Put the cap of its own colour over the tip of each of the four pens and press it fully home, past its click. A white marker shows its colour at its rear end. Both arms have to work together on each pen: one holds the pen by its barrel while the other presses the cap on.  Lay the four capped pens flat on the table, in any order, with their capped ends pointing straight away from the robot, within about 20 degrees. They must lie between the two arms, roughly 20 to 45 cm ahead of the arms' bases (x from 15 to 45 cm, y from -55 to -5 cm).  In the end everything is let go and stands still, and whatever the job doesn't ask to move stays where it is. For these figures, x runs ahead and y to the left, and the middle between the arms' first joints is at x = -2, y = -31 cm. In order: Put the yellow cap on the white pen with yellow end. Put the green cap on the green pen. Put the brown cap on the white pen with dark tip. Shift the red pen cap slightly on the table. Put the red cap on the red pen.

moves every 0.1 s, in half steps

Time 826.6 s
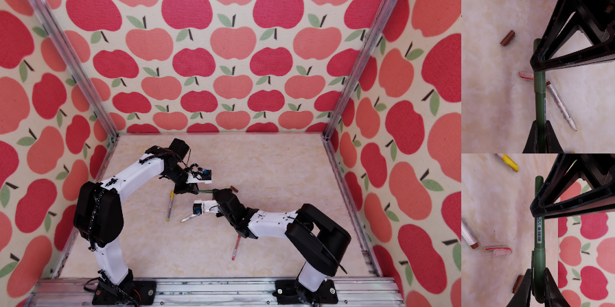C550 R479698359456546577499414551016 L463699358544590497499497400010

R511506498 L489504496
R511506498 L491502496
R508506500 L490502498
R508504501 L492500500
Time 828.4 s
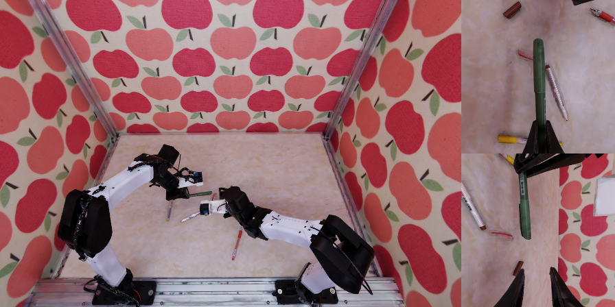C550 R487693355454553572496418558031 L453702355541591505522495403010

R505548464425464490500 L485520534507388497492
R493550460418460491500 L486522542508382500491
R488554455417456488500 L489522545509378498491
R492566448412454483500 L488524542511376498491
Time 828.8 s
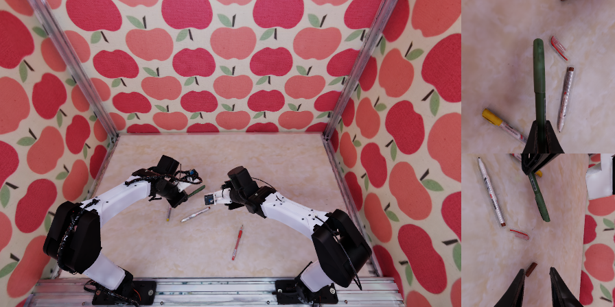C550 R487695356449573545485440579031 L450707355530592524569497427010

R497568440410452479500 L482526543513372498492
R500562437411454477500 L480526541512372500491
R505556434415456476500 L476532540512384500491
R509552430417458476500 L475546536512396500492
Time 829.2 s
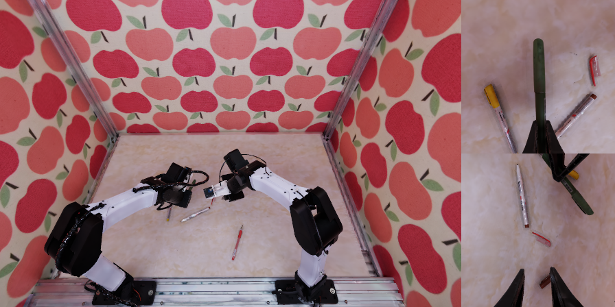C550 R486701356453588509465472589031 L449711358512592538596499473010

R513544429429466478500 L476562528508426501492
R515536432440474482500 L482568519507454503491
R514524436455482489500 L488558518508474501492
R510514447467488494500 L496548520510484502491
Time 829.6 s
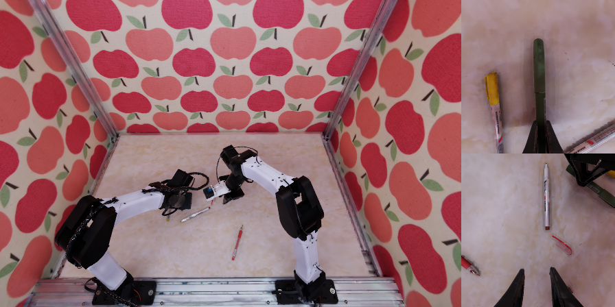C550 R487704352460591487454493588031 L446720358503592539600499495010

R506510458474494497500 L500532520510490502492
R502510468480496500500 L500520520509492504492
R499512473482498501500 L501512516507494503492
R499512475482498501500 L499512514505494505492
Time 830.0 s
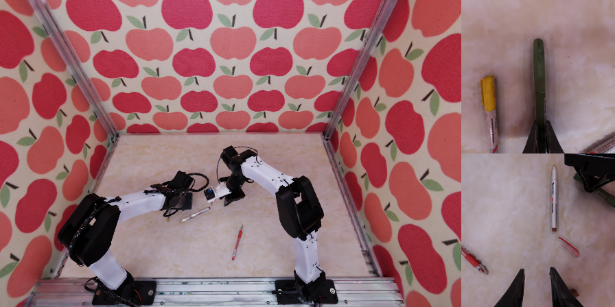C550 R488704350461590483452496588031 L446721359503591541600498497010

R500510480484498501500 L498514512505496505491
R499508485488498500500 L498514510503496505492
R500502492 L499512508503496505491
R498496498 L499508504
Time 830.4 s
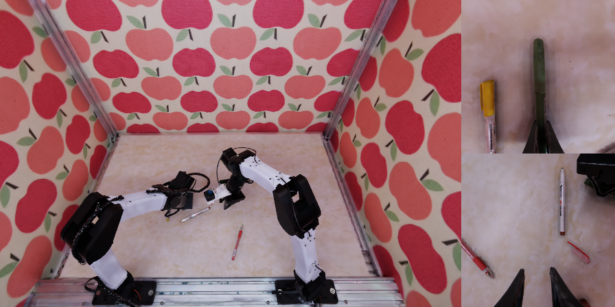C550 R488706348461589476451502587031 L446722361501590544600500498010

L498506500
L496506497
L497504495
L497504495
L497504495
L497504495
L497504495
L499504496
L499504494
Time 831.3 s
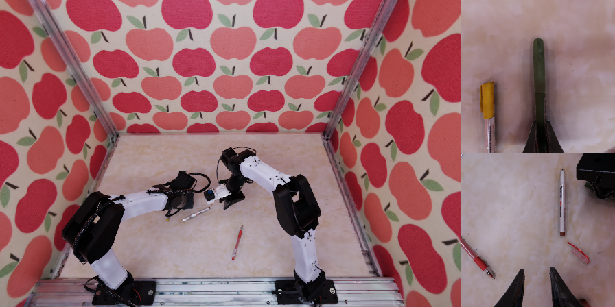C550 R488705348461589476451502587031 L446722362500590544600500499010

L499504494
L497504493
L497504495
L499504494
L499504494
L499504494
L499502496
L499502496
L498502498498500500517
L500502498498500500517
L502500500500500500514
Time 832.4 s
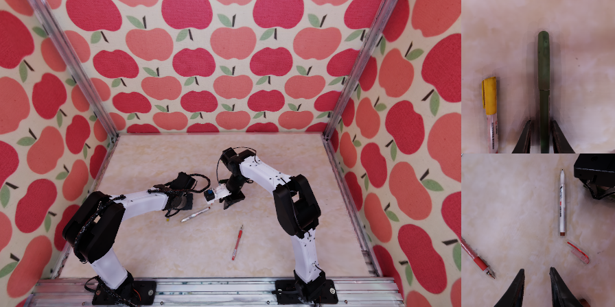C550 R488705348461589476451502587031 L445723360498591542600503500025

L507496505
L507496505
L507496507
L507470507
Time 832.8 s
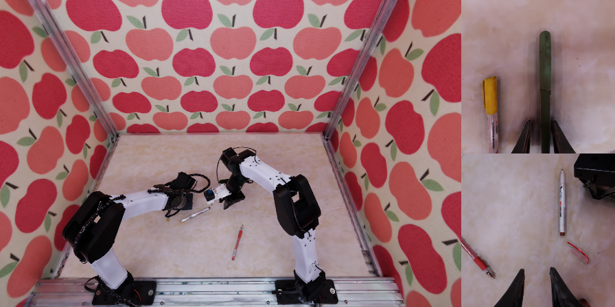C550 R488705348461589476451502587031 L445723360498591542600503500025

L507444505
L507422507505502497500
L509402516509502494500
L510396524518524491500
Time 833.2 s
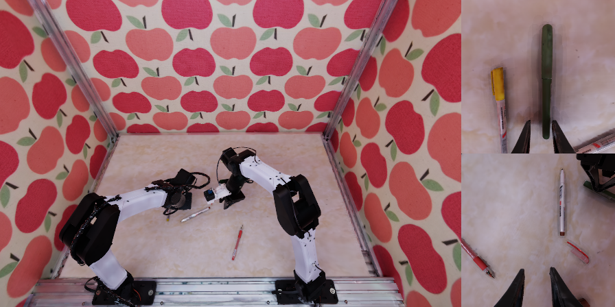C550 R488706348461589476451502587031 L444718358497593536600504498026

L507404526520546490500
L502424523520572490507
L496440522520588490507
R482508501 L499454518522602490507
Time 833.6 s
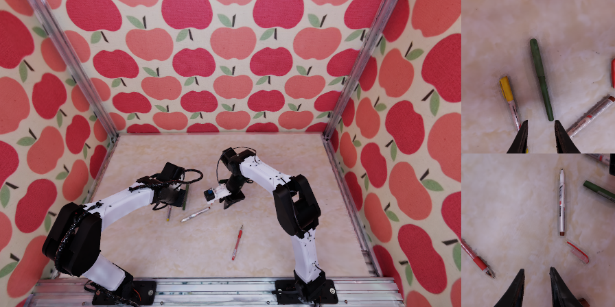C550 R488705348461589476451502587031 L442711357511593535596499471033

R463516503 L506456520525610488500
R419534507 L512452523529616485505
R381552504 L512450521530618483500
R386554501 L513448519530620481505
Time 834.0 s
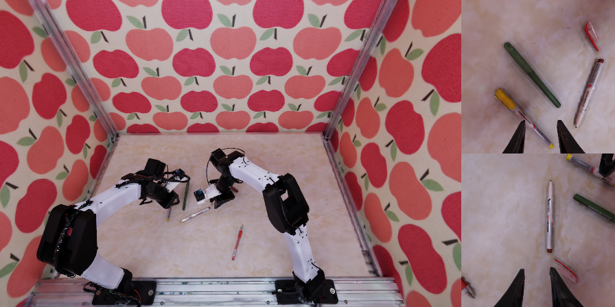C550 R475710350461589477449500586031 L439710357533591524571493430039

R411544499498506498500 L512448521528620481500
R457524502498508498500 L510454514526620481505
R482508507498508500500 L505456507522618480500
R497504506498508500500 L500458500520614479505
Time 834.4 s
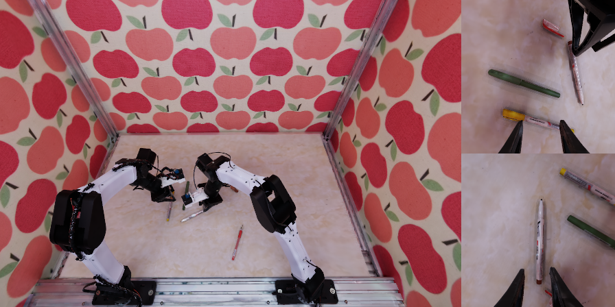C550 R466713349461589477450500586031 L437707359548587505526491404044

R500506502498506500500 L495458493518610479500
R502508500 L496468487516590481500
R502508498 L497476485514572482500
R502508498 L501480486511546486500
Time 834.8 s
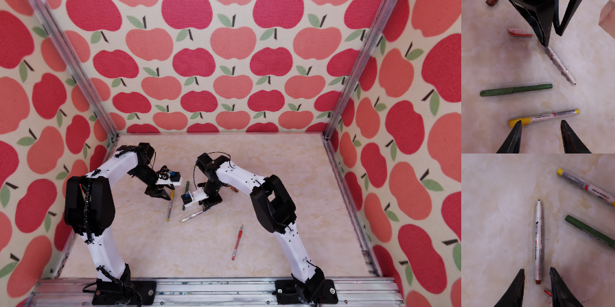C550 R466713349461589478451500587031 L436705358552584485485492401047

R505510497 L503480494512528488500
R505510497 L506478503512516490500
R505508497 L506478511514508490500
R502504498 L505480515514506490500
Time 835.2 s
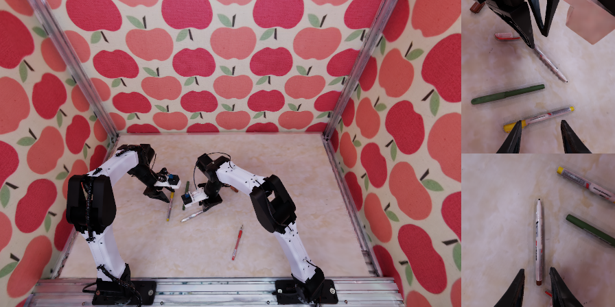C550 R466714349461589477452501588031 L435705356552583481477492403047

R502504498 L505480517514504490500
R502504498 L505482517514502492500
L503486515511500496500
L502488511509500498500
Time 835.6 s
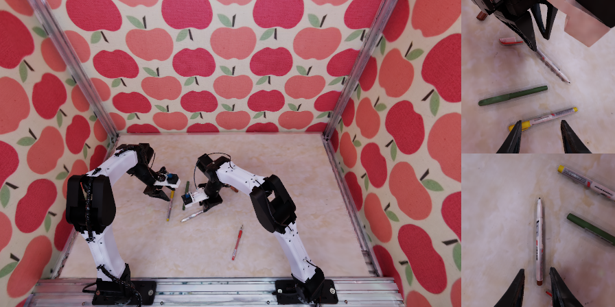C550 R467714349461589477452501588031 L436704357555582483476496403047

L500490508506500499500
L501490506
L499492504
L500494502
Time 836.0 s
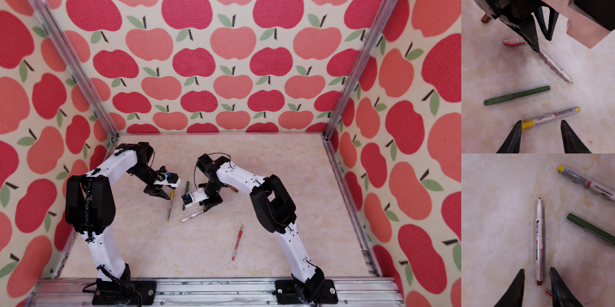C550 R467714349461589477452501588031 L436703358555582484476498403047

hold
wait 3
R496506499498498500500
R492512500
R485526501500496500500
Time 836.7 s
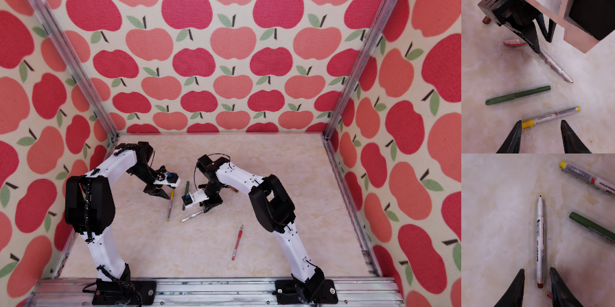C550 R467717349462589476452503588031 L436703359555582485476499403047

R481534504
R480530506504496503500
R484526507504496503500
R489514504
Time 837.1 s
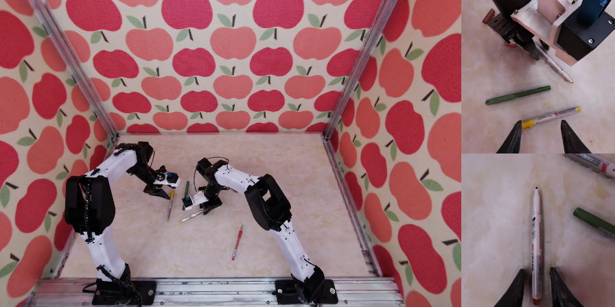C550 R466722350462589476452504588031 L436703359555582485476499403047

R491504502
R494504499
R494504499
R494504497
R494504497
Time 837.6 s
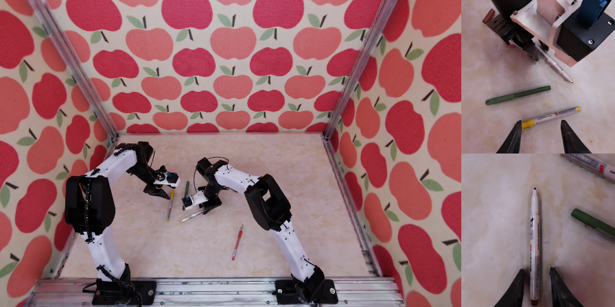C550 R466722350462589476452503587031 L436703359555582485476499403047

R496504497
R496504497
R496504497
R496504497
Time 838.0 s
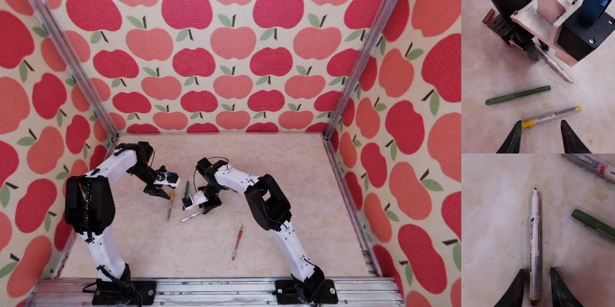C550 R465722350462589476451502587031 L436703359555582485476499403047

R496504497
R496504497
hold
hold
